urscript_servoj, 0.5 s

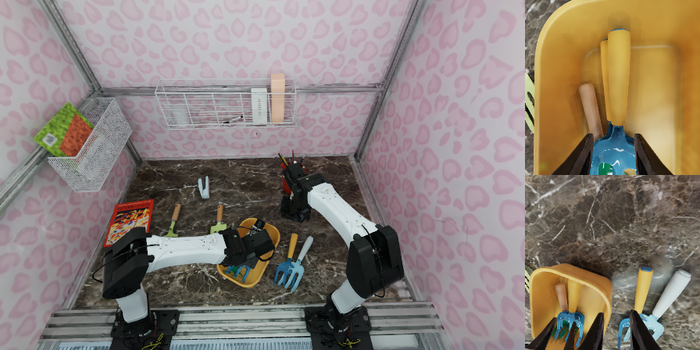R joints 22 89 74 -62 -6 37, 291 -171 142, 18 18 -97, -23 -95 -22, 26. L joints -69 104 71 -43 -25 -35, 204 -17 68, 47 -5 -88, -45 -87 -19, 37. Camera -152 -79 873, 66 0 -75, -2 -100 -2
servoj([0.3887, 1.5469, 1.2950, -1.0876, -0.0990, 0.6430]) # right
rq_move(185) # right
servoj([-1.1965, 1.8204, 1.2347, -0.7479, -0.4359, -0.6146]) # left
rq_move(157) # left

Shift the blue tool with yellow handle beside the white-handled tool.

rq_move(187) # right
servoj([-1.1421, 1.9373, 1.1969, -0.5814, -0.4234, -0.5698]) # left
rq_move(178) # left
